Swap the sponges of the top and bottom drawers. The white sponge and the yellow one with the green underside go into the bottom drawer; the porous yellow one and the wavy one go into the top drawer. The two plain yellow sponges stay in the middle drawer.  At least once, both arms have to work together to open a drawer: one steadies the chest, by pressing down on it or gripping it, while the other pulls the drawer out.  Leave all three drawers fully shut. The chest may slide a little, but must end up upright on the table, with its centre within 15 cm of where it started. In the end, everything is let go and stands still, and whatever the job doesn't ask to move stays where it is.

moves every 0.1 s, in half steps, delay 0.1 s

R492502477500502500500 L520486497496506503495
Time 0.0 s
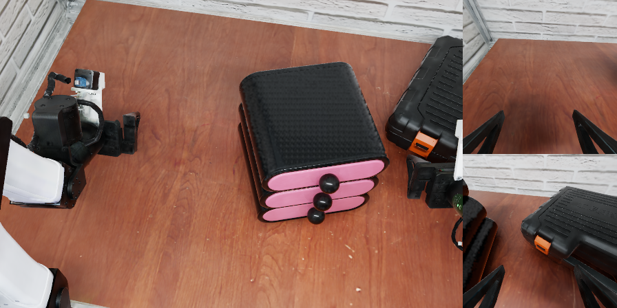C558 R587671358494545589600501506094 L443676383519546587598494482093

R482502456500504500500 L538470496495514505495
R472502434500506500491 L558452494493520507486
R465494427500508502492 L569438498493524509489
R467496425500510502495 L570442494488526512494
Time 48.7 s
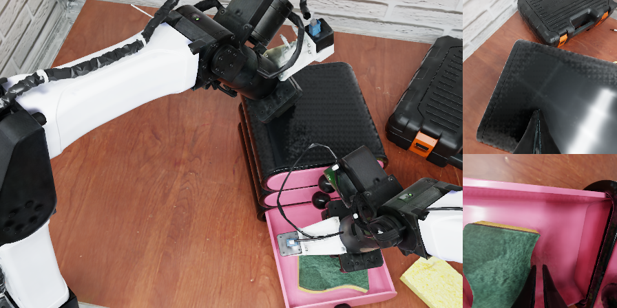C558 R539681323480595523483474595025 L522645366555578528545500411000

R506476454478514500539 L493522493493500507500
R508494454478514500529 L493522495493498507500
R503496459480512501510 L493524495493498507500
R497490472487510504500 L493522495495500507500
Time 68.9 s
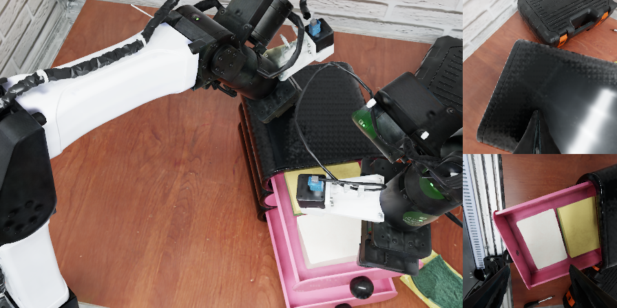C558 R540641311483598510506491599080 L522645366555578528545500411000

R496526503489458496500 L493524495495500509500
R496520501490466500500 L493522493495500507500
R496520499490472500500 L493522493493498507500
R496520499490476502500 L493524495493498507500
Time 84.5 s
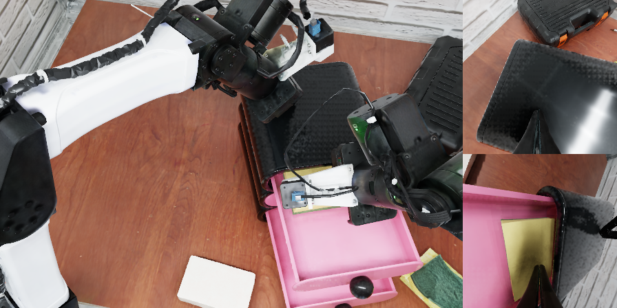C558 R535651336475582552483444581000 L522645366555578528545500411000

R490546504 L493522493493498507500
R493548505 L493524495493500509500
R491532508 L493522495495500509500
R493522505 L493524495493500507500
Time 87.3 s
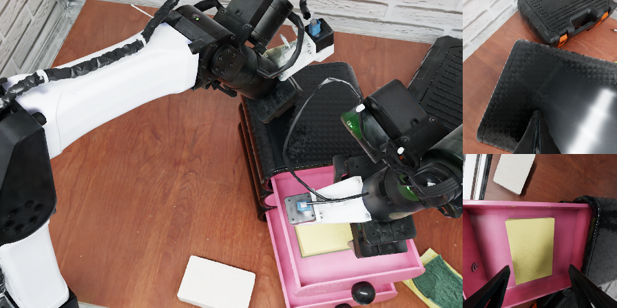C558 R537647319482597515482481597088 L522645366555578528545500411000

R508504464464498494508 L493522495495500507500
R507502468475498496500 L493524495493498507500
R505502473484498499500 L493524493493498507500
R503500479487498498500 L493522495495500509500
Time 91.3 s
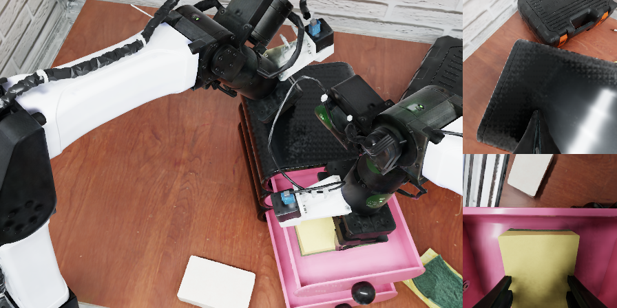C558 R536658318484599495481502598057 L522645366555578528545500411000

R501410504 L493524495493500507500
R499408504 L493524493493500507500
R502420500 L493524495493498507500
R507454495 L493524495493500507500
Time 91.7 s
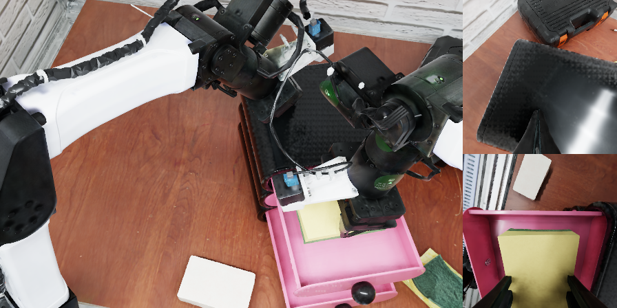C558 R535645320483598497481500598057 L522645366555578528545500411000

R507476495 L493522495495500507500
R506488497 L493522495495500507500
R500490502 L493524493493500507500
R497488507 L493524495493500507500
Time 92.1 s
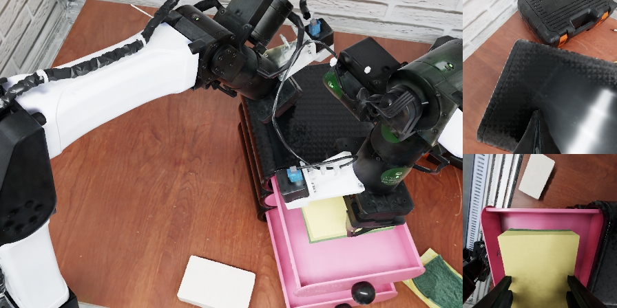C558 R536644318485599494481503598057 L522645366555578528545500411000

R497488509 L493522495493500507500
R497490509 L493524493493500507500
R499492506 L493524493495500507500
R499496504 L493524495493500507500
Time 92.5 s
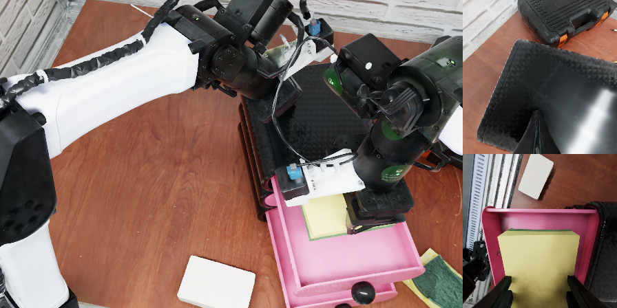C558 R536643319484599495481502598057 L522645366555578528545500411000

L493524495493500507500
L493524495493500507500
L493522495495500507500
L493522495495500507500
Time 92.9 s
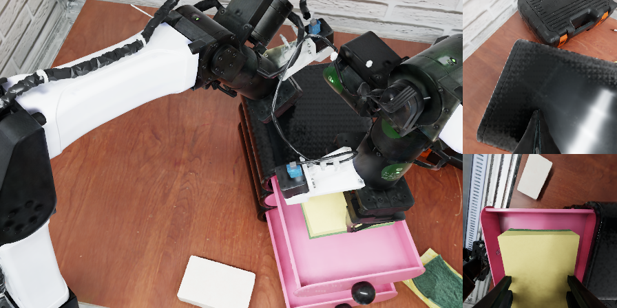C558 R536642319485599496481501598057 L522645366555578528545500411000

R480496487500506500490 L493524493493500507500
R459492475500510500490 L493524493493498507500
R435488465500514500490 L493524495493498507500
R422486459500516502490 L493524495495500507500
R422488459500522500490 L493522495495500507500
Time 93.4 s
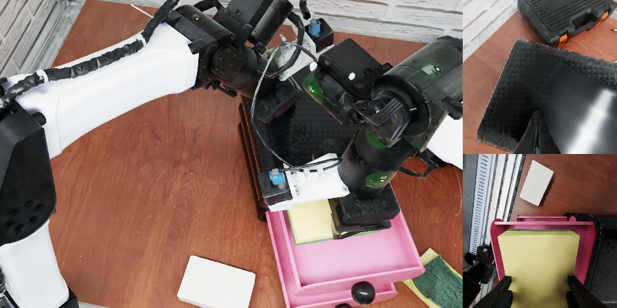C558 R527641314484599496482501598057 L522645366555578528545500411000

R449492472500520500490 L493522495495500507500
R447494477500522500490 L493524495493500507500
R439496474500522500490 L493524493493500507500
R424496469500522500490 L493522493493500507500
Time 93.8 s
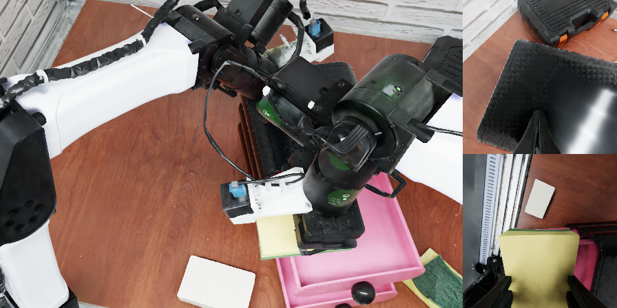C558 R518640310485599498490501599057 L522645366555578528545500411000

R436498470500516502490 L493524495493500507500
R439506476500520502490 L493524495495500507500
R436512481502524502490 L493522493495500507500
R419518477502524502490 L493522495493500507500
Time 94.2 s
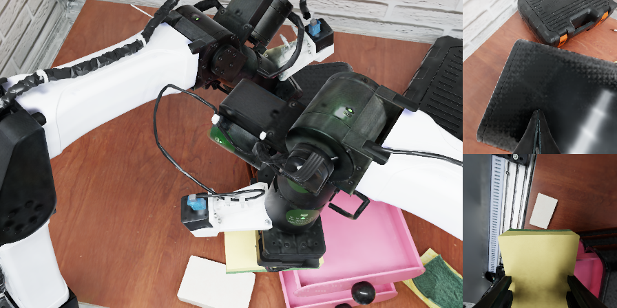C558 R508640304486599498496502600057 L522645366555578528545500411000

R434516481503518504490 L493524495493500507500
R440532492503520506490 L493524495493500507500
R443544500503524506490 L493522495495500507500
R435562499503526506490 L493522495495500507500
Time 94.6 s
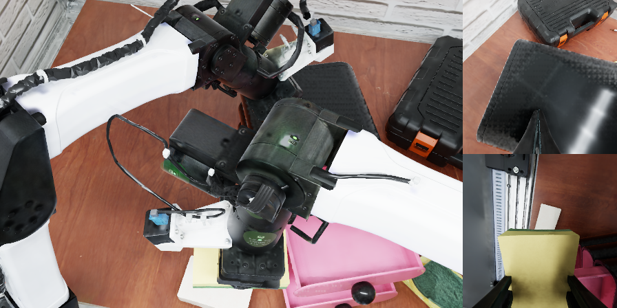C558 R500644301486599499504501600057 L522645366555578528545500411000

R447558497503520504490 L493524495493500507500
R460568505503518504490 L493524493493498507500
R470572515503520506490 L493524493493498507500
R473586519503520506490 L493524495495500507500
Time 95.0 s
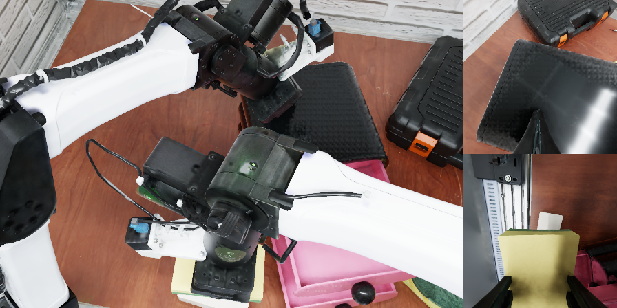C558 R494654300488599499512502599057 L522645366555578528545500411000

R474568517503516506490 L493524495493500507500
R479570522505516507490 L493524495493500507500
R484572527506516509490 L493522495495500507500
R491586530505516507490 L493524493495500507500
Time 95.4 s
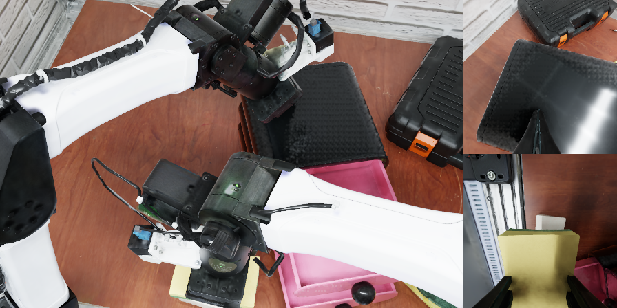C558 R493666301489599500518502598057 L522645366555578528545500411000

R488564526505514507490 L493524493493500507500
R487566531506514509490 L493524495493500507500
R489574530506512509490 L493522495493500507500
R494570525505510507490 L493522493495500507500
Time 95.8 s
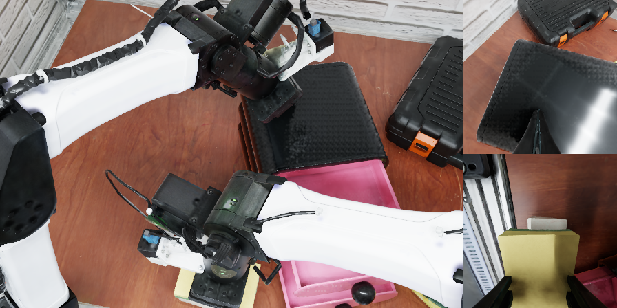C558 R494677303488599501524502597057 L522645366555578528545500411000

R494568521503508506490 L493522495495500507500
R489558516505506507490 L493524495493500509500
R486538511505504507490 L493524495493500507500
R489524508503504508490 L493522493493498507500
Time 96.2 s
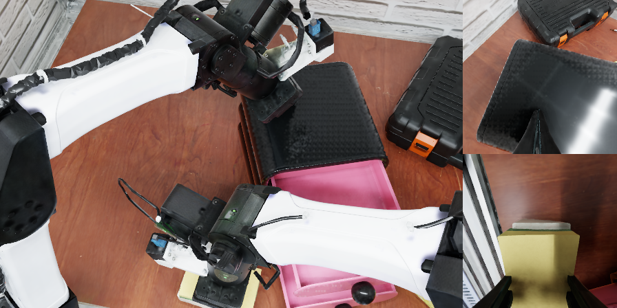C558 R495686305488599502526502597057 L522645366555578528545500411000

R491512508503504506530 L493522495493498507500
R495510507503502506530 L493524495495500507500
R499510504503502504526 L493524495495500509500
R499510504 L493524493493500509500
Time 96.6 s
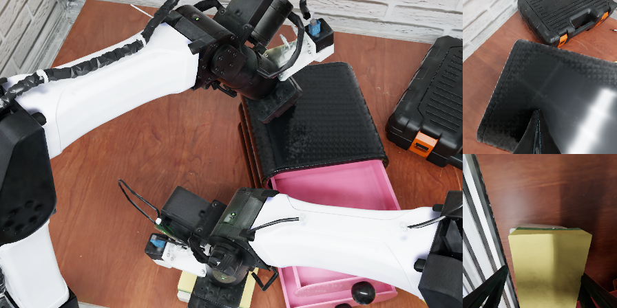C558 R494687306486599503526501596086 L522645366555578528545500411000

R499506504 L493522495493498507500
R497500505 L493522495493498507500
R498484502 L493524493495500507500
R502468500 L493524495495500509500
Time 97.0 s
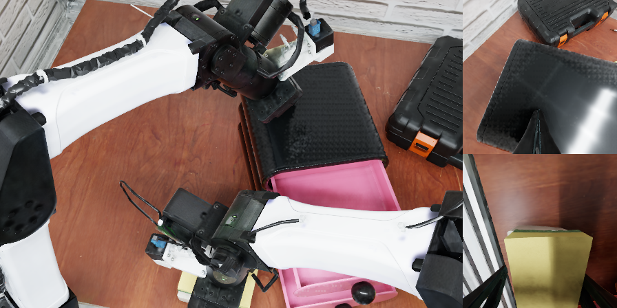C558 R493687306485599503527501596086 L522645366555578528545500411000

R502442500 L493522495495500507500
R500416500 L493524493493500507500
R496406503 L493522493493500507500
R498406500 L493522495493500507500
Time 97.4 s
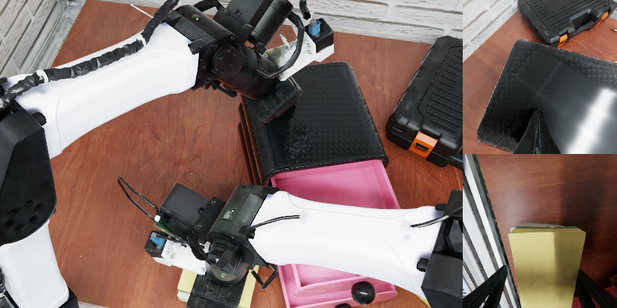C558 R493682306486599503527501596086 L522645366555578528545500411000

R504430497 L493524495495500507500
R508452497 L493524495493500509500
R508468497 L493522495493500507500
R504470497 L493522495493498507500
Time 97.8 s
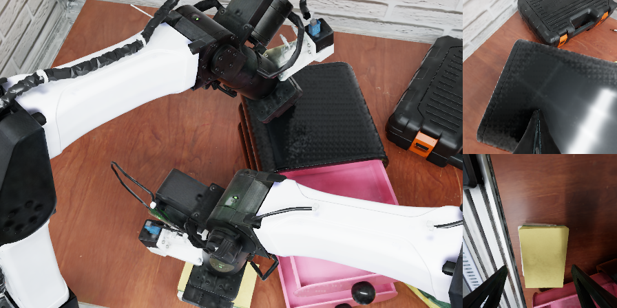C558 R493677306486599503527501596086 L522645366555578528545500411000

R500468500 L493522493493498507500
R498468500 L493524495493500509500
R496470503 L493524495495500509500
R496478501 L493522495495500507500
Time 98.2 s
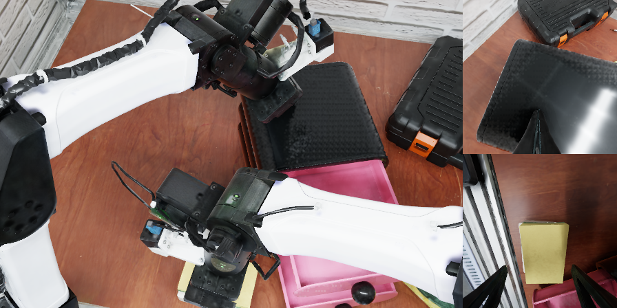C558 R493674306486599503527501596086 L522645366555578528545500411000

R498488500 L493524495493498507500
L493524495493498507500
R502504500 L493524495493500509500
L493524495493500509500
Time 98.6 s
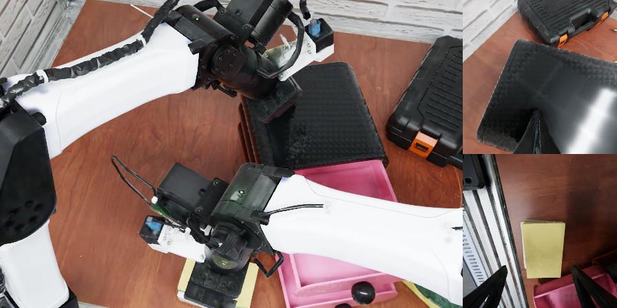C558 R493672306485599504527501596086 L522645366555578528545500411000

L493524495495500507500
L493522495495500507500
L493524495493498507500
L493524493493498507500
L493524495493500509500
L493524495493500509500
L493522495495500507500
R504480497 L493522495493498507500
R509456494 L493524495493498507500
R523414490500504500500 L493522495495500507500
R536378486500506500500 L493524495495500509500
R562364483500512500500 L493524495493500509500
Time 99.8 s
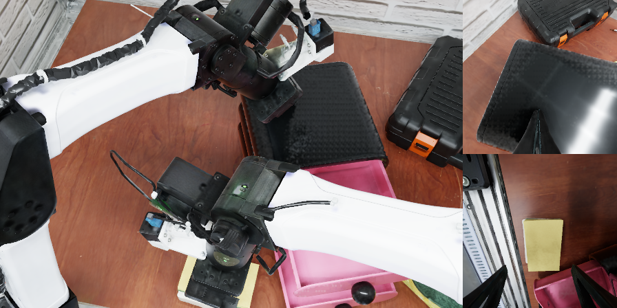C558 R494664306484599504528500596086 L522645366555578528545500411000

R588370479497518496500 L493524495493500507500
R606410480495522493500 L493522495493498507500
R611440483494524489500 L493522495493498507500
R605460484494522489500 L493522493495500507500
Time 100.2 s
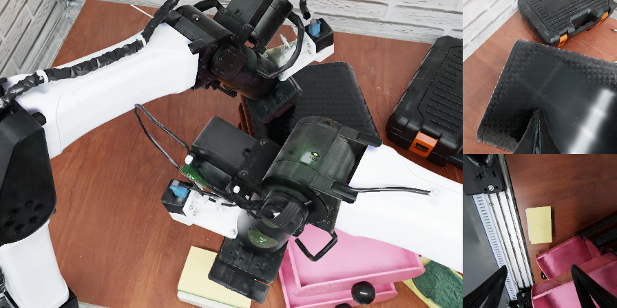C558 R506644304481598507536500593086 L522645366555578528545500411000

R578484484494516489500 L493522495495500507500
R579494486494516491500 L493524495493500509500
R583498488494520491500 L493524495493500509500
R598496489495524493500 L493522495493500507500
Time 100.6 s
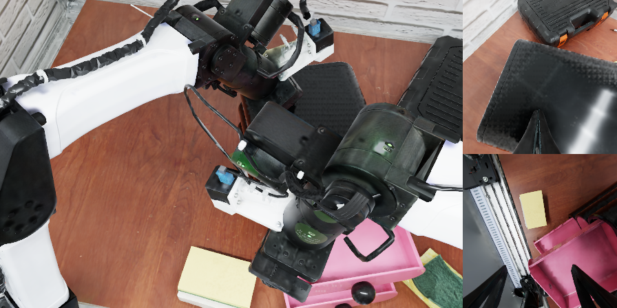C558 R518641303484598508545500590086 L522645366555578528545500411000

R574492491497518494500 L493522495493498507500
R574498491497518494500 L493522493493498507500
R578508493495518495500 L493524495495500509500
R594514492493522493500 L493524495493500509500
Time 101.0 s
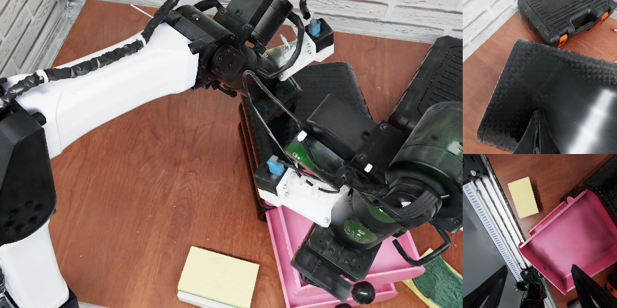C558 R532639303485598510555500583086 L522645366555578528545500411000

R574508491495516495500 L493524493493500507500
R569510490495514497500 L493522495493500507500
R573520489495512495500 L493522495493500507500
R588528491493514495500 L493524495493500509500
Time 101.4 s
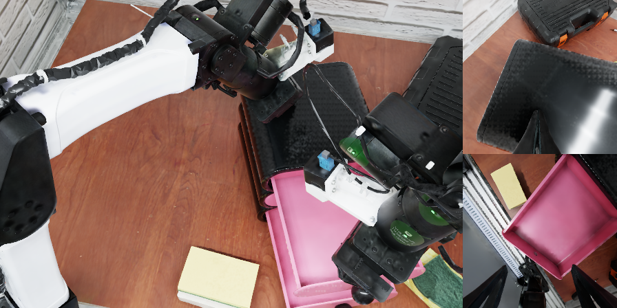C558 R542639303487598512564499577086 L522645366555578528545500411000

R568520492495510497500 L493522495493500507500
R563524491495508497505 L493522495493500507500
R563532491493506497505 L493524495493498507500
R576540491493510497500 L493522495493500507500
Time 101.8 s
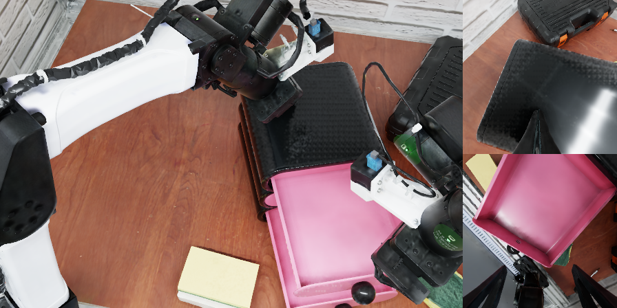C558 R555642303489599513571498570090 L522645366555578528545500411000

R556530492496506499500 L493524493493500509500
R548532494496500503500 L493522495495500507500
R548542498496500503500 L493524495493500507500
R563554499494504503500 L493524493493500507500
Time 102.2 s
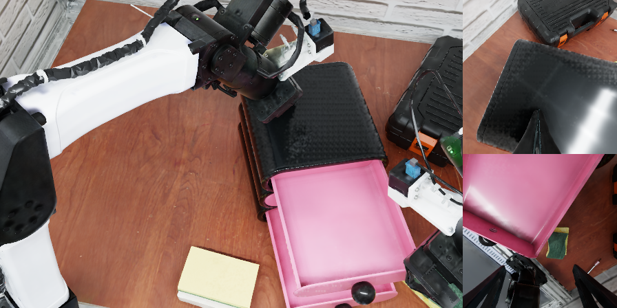C558 R568648302492599513578498562090 L522645366555578528545500411000

R542540499 L493522493493500507500
R533544502499494504500 L493522495493500507500
R531554505501492506500 L493522495495500507500
R541572503499496506500 L493524493495500509500
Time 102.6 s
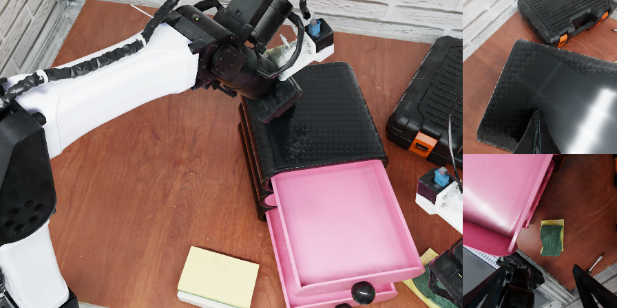C558 R575654302493599512581499559090 L522645366555578528545500411000

R529554505501494504500 L493524495493500507500
R518554509503488506500 L493524495493498507500
R510554512503486506500 L493522495493498507500
R512562508501488506500 L493522495495500507500
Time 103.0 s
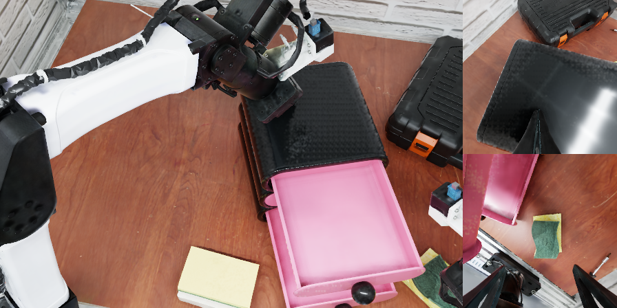C558 R581663302493599512581499558090 L522645366555578528545500411000

R510556508501490506500 L493522493495500509500
R504544510501490506500 L493524493493500509500
R502538510501490506500 L493524495493500507500
R499532506501492506500 L493524495493498507500
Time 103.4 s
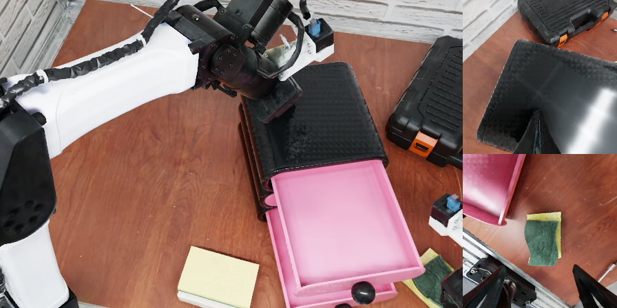C558 R584670303493599513580498559090 L522645366555578528545500411000

R496530503499492506500 L493522495493498507500
R494528501497494507500 L493524495495500509500
R494528499497494507500 L493524493493500509500
R496530499495494507500 L493522495493500507500
